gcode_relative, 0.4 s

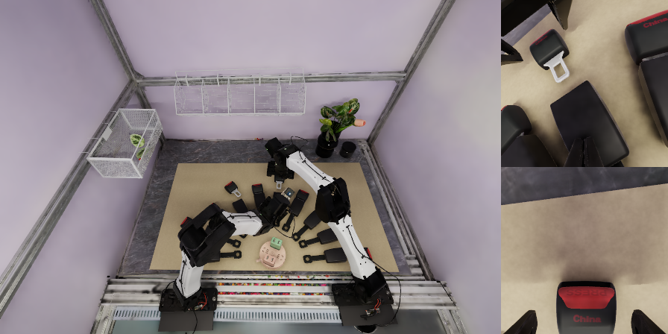R 504 -66 43, 31 -4 -95, -17 -98 -2, 76. L 353 -36 44, 73 -28 -62, -59 -73 -35, 0. Camera -111 69 912, 61 0 -79, -3 -100 -2

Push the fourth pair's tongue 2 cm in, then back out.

T1 G91 G1 X-0.3 Y-0.9 Z58.4 A2.6 B-4.8 C-0.1 S76.3
T2 G91 G1 X-26.6 Y61.6 Z-2.3 A4.0 B11.9 C18.4 S0.0
